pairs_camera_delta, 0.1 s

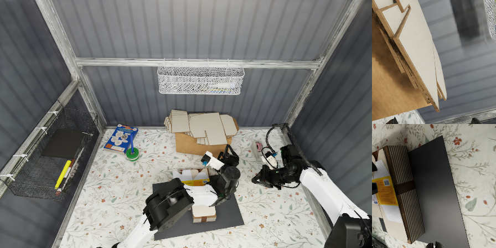R 297 242 804, -56 37 75, 79 53 33, 0. L 183 126 870, 7 -72 69, 34 -64 -70, 60. Camera 902, 0 -69 -72

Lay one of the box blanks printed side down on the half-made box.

R: rotation rx=-0.1 ry=+0.0 rz=+0.0 | L: position x=+1 y=+3 z=+4 rotation rx=-0.3 ry=+0.0 rz=+0.2 grip=-1
